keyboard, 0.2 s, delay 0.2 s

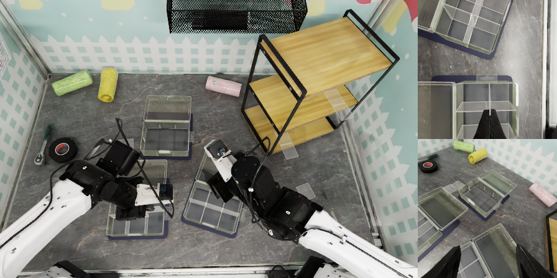R 45 648 275, -50 55 67, 75 -12 65, 64. L -128 747 191, 43 90 -4, 3 -6 -100, 1. Camera 863, 4 88 47, 100 -4 0

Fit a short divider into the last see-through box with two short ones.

L> f1 s1 x1
